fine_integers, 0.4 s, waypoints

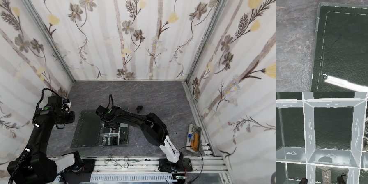R 237 103 82, 22 15 -97, 3 -99 -14, 32. L 238 365 162, 32 5 -95, 16 -99 0, 20. Camera -130 -74 887, 64 0 -77, -1 -100 0
23735,10321,8170,-29763,-277,-3284,3188,23838,36501,16200,-30634,-2466,-5123,2030

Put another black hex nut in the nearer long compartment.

33804,-668,11148,-29675,6720,-1250,3160,23843,36511,16184,-30627,-2468,-5118,1990
